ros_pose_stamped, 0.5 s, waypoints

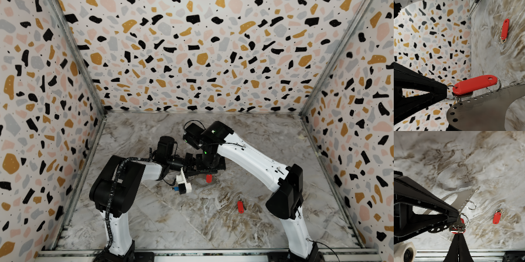R 278 6 163, 9 -4 -100, 4 -100 4, 2. L 301 20 137, -18 -98 -9, 3 8 -100, 2. Camera -115 75 875, 64 -2 -77, -1 -100 2
right_pose: {position: {x: 0.2780, y: 0.0058, z: 0.1631}, orientation: {x: 0.999, y: 0.019, z: 0.043, w: 0.019}}
right_gripper: {position: 0.0018}
left_pose: {position: {x: 0.3007, y: 0.0195, z: 0.1366}, orientation: {x: -0.073, y: -0.733, z: 0.674, w: 0.057}}
left_gripper: {position: 0.0024}

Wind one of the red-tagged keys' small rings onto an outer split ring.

right_pose: {position: {x: 0.2812, y: 0.0099, z: 0.1631}, orientation: {x: 0.996, y: -0.072, z: 0.057, w: -0.003}}
right_gripper: {position: 0.0000}
left_pose: {position: {x: 0.3005, y: 0.0192, z: 0.1380}, orientation: {x: -0.079, y: -0.732, z: 0.674, w: 0.055}}
left_gripper: {position: 0.0000}
